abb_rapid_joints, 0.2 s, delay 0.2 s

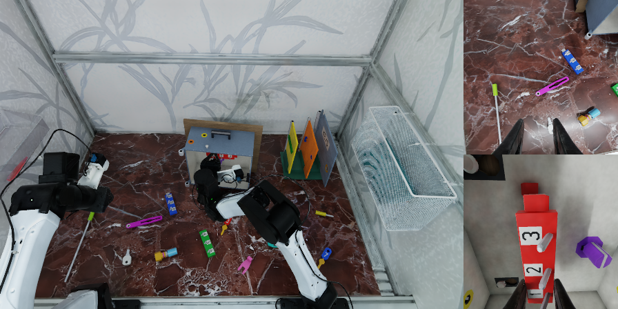R joints 46 131 75 51 51 92, 485 1 146, 99 -11 -6, -6 -2 -100, 25. L joints 6 60 65 -64 9 13, 255 305 239, 53 -9 -85, -18 -98 -1, 31. Camera -151 -43 902, 65 -2 -76, -1 -100 2
T_ROB_R: MoveAbsJ [45.6,131.5,75.1,51.0,51.4,91.9], vmax, fine, tool0;
T_ROB_R: g_MoveTo 25.1;
T_ROB_L: MoveAbsJ [6.0,59.8,65.4,-63.8,8.9,13.3], vmax, fine, tool0;
T_ROB_L: g_MoveTo 31.0;

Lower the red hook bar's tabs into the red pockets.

T_ROB_R: MoveAbsJ [43.7,132.5,78.3,52.2,49.7,91.3], vmax, fine, tool0;
T_ROB_R: g_MoveTo 0.0;
T_ROB_L: g_MoveTo 30.8;
